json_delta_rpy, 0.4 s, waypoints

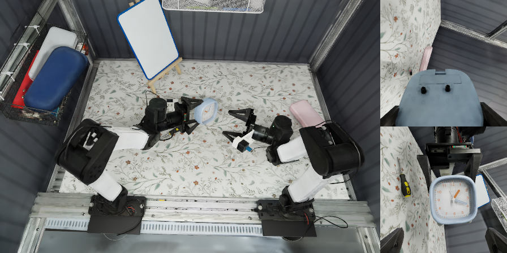R 280 -94 150, 35 94 -3, 34 -10 93, 93. L 319 18 163, 47 -86 -20, 35 -3 93, 88. Camera -169 45 885, 51 0 -86, 3 -100 1

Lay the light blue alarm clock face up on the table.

{"right": {"position": {"x": 1.2, "y": 6.9, "z": 7.2}, "rotation": {"roll": 1.3, "pitch": -3.0, "yaw": -0.5}, "grip": 1.00}, "left": {"grip": 0.51}}
